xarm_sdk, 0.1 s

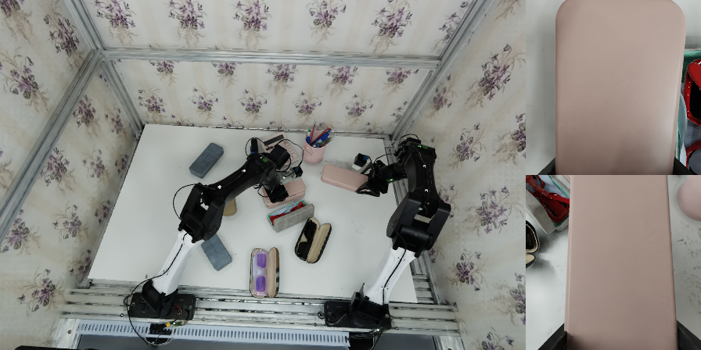R 411 -339 140, 17 55 -82, 95 -31 -2, 69. L 414 -52 48, 14 -30 -95, -91 -41 0, 69. Camera -121 -2 995, 54 1 -84, 4 -100 1
right.set_servo_cartesian([411.0, -338.7, 139.6, -178.8, -35.0, 71.0])
right.set_gripper_position(616)
left.set_servo_cartesian([413.9, -51.7, 48.4, -179.8, -19.1, -66.1])
left.set_gripper_position(612)

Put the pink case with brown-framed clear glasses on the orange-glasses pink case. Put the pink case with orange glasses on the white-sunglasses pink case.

right.set_servo_cartesian([411.0, -338.7, 139.6, -178.7, -35.0, 71.0])
right.set_gripper_position(398)
left.set_servo_cartesian([411.9, -53.5, 43.4, -180.2, -18.8, -66.5])
left.set_gripper_position(403)
